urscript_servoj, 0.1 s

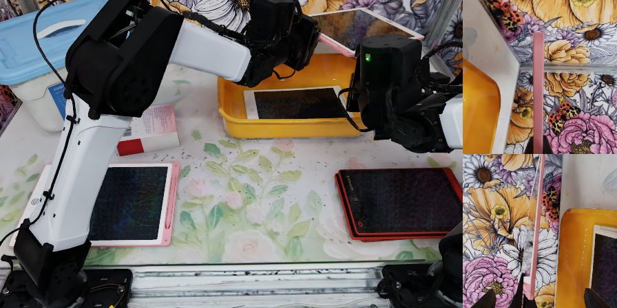R joints 33 71 29 24 45 99, 344 -217 182, 95 -21 -22, -23 -3 -97, 73. L joints -43 130 92 28 1 -88, 477 -146 179, 71 -68 -17, 10 -15 98, 5. Camera -196 42 547, 67 0 -75, -1 -100 -1
servoj([0.5724, 1.2342, 0.4986, 0.4113, 0.7845, 1.7257]) # right
rq_move(53) # right
servoj([-0.7448, 2.2658, 1.6094, 0.4853, 0.0111, -1.5316]) # left
rq_move(241) # left

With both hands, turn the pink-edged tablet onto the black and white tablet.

servoj([0.6034, 1.2821, 0.5126, 0.5060, 0.9060, 1.7920]) # right
rq_move(51) # right
servoj([-0.7740, 2.3119, 1.7057, 0.4507, -0.1078, -1.5708]) # left
rq_move(255) # left
